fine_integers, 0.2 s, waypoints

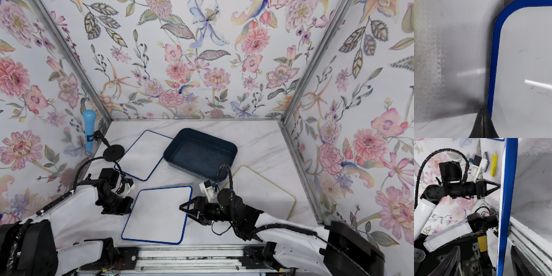R 130 16 151, 12 95 -28, -8 -28 -96, 58. L 170 284 17, 0 -18 -98, -12 -98 18, 0. Camera -62 -58 794, 64 -1 -77, -1 -100 0
13037,1572,15126,-18530,1550,-550,5761,17033,28356,1722,29509,-1719,92,0

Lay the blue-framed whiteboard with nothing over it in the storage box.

13440,2804,18397,-18049,1432,-761,6092,17062,29608,1524,30002,-1947,-90,0
